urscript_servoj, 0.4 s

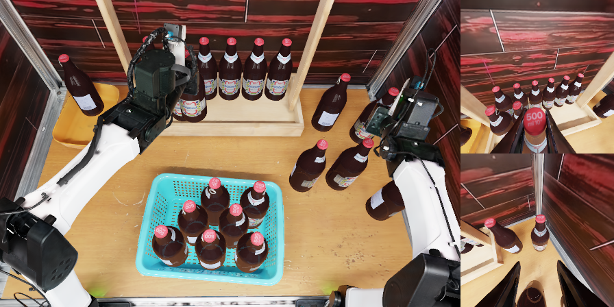R joints -13 86 72 -19 10 8, 434 -434 261, 76 -35 -55, -43 -90 -1, 56. L joints -29 105 97 -4 -16 -5, 524 67 356, 95 -21 -23, -22 -98 1, 29. Camera -7 -12 867, 48 -4 -88, -1 -100 3
servoj([-0.2349, 1.4954, 1.2510, -0.3327, 0.1714, 0.1336]) # right
rq_move(104) # right
servoj([-0.5052, 1.8412, 1.6992, -0.0778, -0.2715, -0.0798]) # left
rq_move(177) # left

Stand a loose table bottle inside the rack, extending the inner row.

servoj([-0.3392, 1.6106, 1.2710, -0.0571, -0.0536, -0.0224]) # right
rq_move(102) # right
servoj([-0.5484, 2.0341, 2.0124, -0.1816, -0.4207, -0.1132]) # left
rq_move(255) # left
